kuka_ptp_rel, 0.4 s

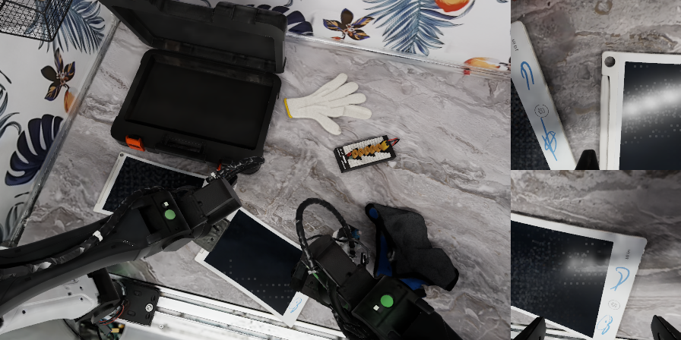R joints 56 71 41 -44 -4 68, 127 -98 63, 9 27 -96, -19 -94 -28, 79. L joints -46 78 45 -44 -6 -25, 193 135 54, 21 -8 -97, -35 -94 0, 0. Camera 93 9 752, 32 8 -94, 23 -97 0

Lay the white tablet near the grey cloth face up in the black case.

R: PTP_REL {A1 0.39, A2 2.38, A3 -2.34, A4 7.53, A5 0.31, A6 0.83}
R: GRIP(80.0)
L: PTP_REL {A1 0.55, A2 1.71, A3 -2.47, A4 6.88, A5 0.16, A6 1.01}
